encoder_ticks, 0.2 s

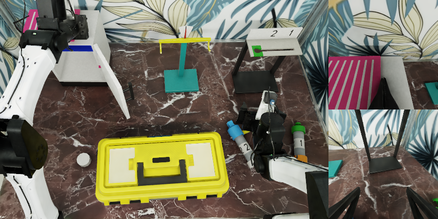R joints 4 86 22 42 15 4, 384 -322 90, 91 -19 -38, -20 -98 3, 95. L joints -5 120 118 -30 -3 -3, 605 263 257, 83 -3 -55, -2 -100 1, 0. Camera -3 -2 843, 45 0 -89, -1 -100 0
2097,3029,2294,2530,2217,2097,95,1995,3416,3388,1707,2015,2013,0

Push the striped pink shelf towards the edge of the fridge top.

2097,3029,2294,2530,2217,2097,95,1997,3419,3385,1691,2009,2014,0
